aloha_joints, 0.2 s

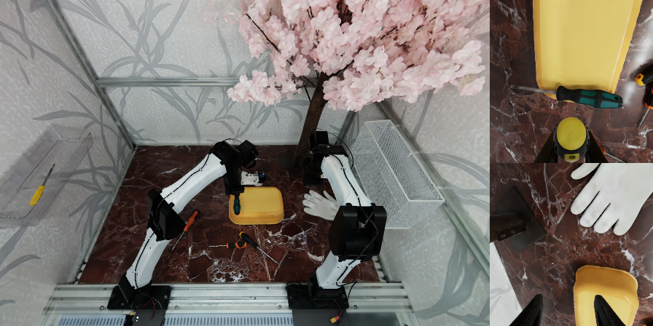R joints 0 98 89 -62 0 93, 387 -308 178, 32 1 -95, -95 6 -32, 49. L joints -45 133 140 -89 -5 39, 341 -22 166, 14 -4 -99, -98 -10 -14, 25. Camera -125 -60 888, 64 0 -77, 0 -100 0
[-0.793, 2.319, 2.444, -1.556, -0.086, 0.683, 0.27, -0.008, 1.703, 1.548, -1.078, -0.006, 1.626, 0.52]

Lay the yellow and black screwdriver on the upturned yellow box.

[-0.800, 2.302, 2.435, -1.512, -0.094, 1.360, 0.00, -0.008, 1.703, 1.548, -1.078, -0.006, 1.626, 0.53]
